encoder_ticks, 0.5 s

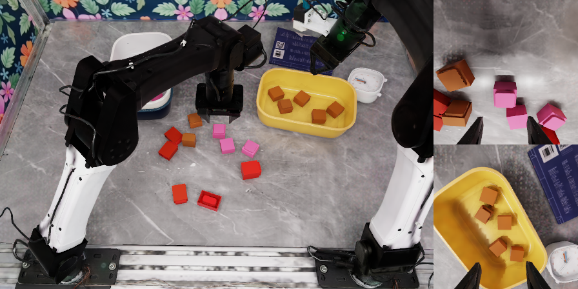R joints 7 116 113 -76 -9 -39, 421 -236 160, 14 17 -97, 72 -69 -1, 49. L joints -42 133 120 -77 0 -41, 331 -2 68, -1 0 -100, -4 -100 0, 49. Camera -90 -6 701, 48 1 -88, 1 -100 -1
2126,3364,3330,1179,1944,1603,49,1569,3558,3409,1177,2049,1579,49

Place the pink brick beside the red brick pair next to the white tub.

2126,3364,3330,1179,1944,1603,50,1574,3570,3330,1277,2053,1589,50
